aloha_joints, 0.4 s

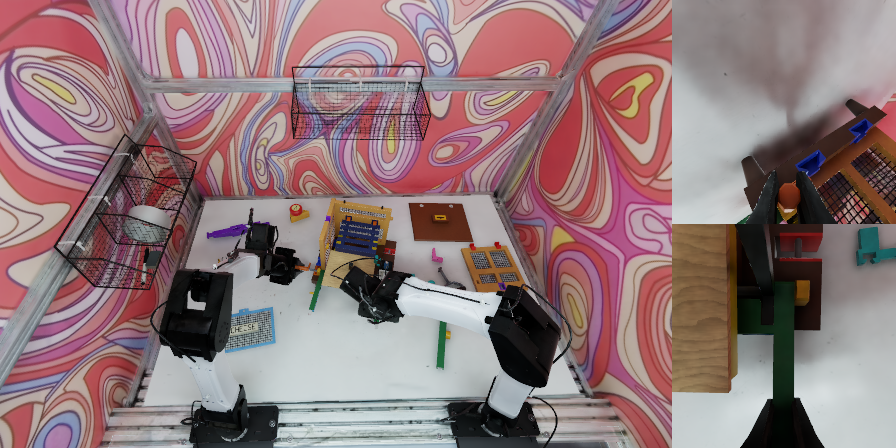R joints 54 103 70 -48 20 64, 260 -53 78, 38 -8 -92, -23 -97 -1, 14. L joints -9 105 60 -16 28 -84, 401 169 60, 37 -52 -77, 83 -19 52, 12. Camera -119 63 905, 63 -1 -77, -2 -100 -1
[-0.152, 1.830, 1.043, -0.279, 0.481, -1.469, 0.13, 0.942, 1.794, 1.220, -0.833, 0.357, 1.125, 0.15]

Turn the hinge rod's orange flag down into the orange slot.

[-0.219, 1.827, 1.027, -0.236, 0.495, -1.521, 0.10, 0.942, 1.794, 1.220, -0.833, 0.357, 1.125, 0.00]
